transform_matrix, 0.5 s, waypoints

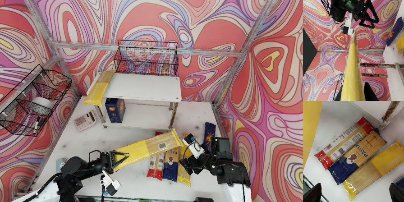R 195 -237 218, 47 42 -77, 64 -77 -4, 93. L 155 39 273, 34 -93 12, 8 -10 -99, 23. Camera -61 -64 861, 68 2 -74, 5 -100 2
right matrix: 0.612 0.636 0.470 0.195 0.475 -0.771 0.425 -0.237 0.632 -0.037 -0.774 0.218; gripper: 0.093
left matrix: -0.936 0.081 0.343 0.155 -0.350 -0.096 -0.932 0.039 -0.043 -0.992 0.118 0.273; gripper: 0.023

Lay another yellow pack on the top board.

right matrix: 0.711 0.355 0.608 0.218 0.276 -0.935 0.222 -0.276 0.647 0.010 -0.762 0.205; gripper: 0.094
left matrix: -0.730 0.034 0.683 0.166 -0.684 -0.063 -0.727 0.061 0.018 -0.997 0.069 0.315; gripper: 0.000
